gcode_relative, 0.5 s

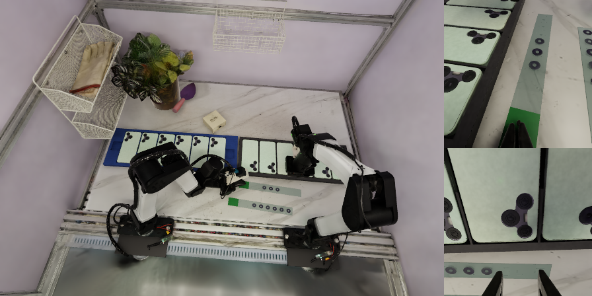R 232 -244 60, 0 1 -100, -4 -100 -1, 31. L 196 -46 14, 16 -86 -48, -98 -17 -1, 2. Camera -158 34 919, 49 1 -87, 7 -100 2

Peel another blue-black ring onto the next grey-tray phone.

T1 G91 G1 X-24.6 Y32.4 Z-15.4 A0.0 B0.2 C0.3 S20.1
